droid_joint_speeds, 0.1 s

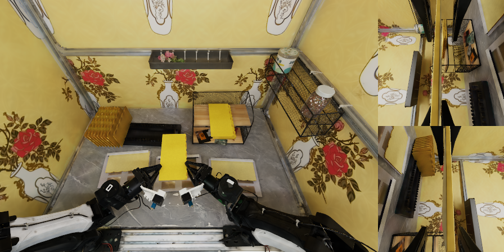R joints 46 56 7 48 -2 -88, 219 -73 190, 67 74 -1, 3 -1 100, 37. L joints -53 62 11 50 -5 90, 215 45 195, 67 -75 -2, -2 2 -100, 4. Camera -76 -70 799, 64 -1 -77, -3 -100 -1

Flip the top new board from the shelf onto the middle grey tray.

[0.00, 0.00, 0.02, -0.04, 0.01, -0.03, 0.72, 0.00, 0.00, 0.00, 0.00, 0.00, 0.00, 1.00]
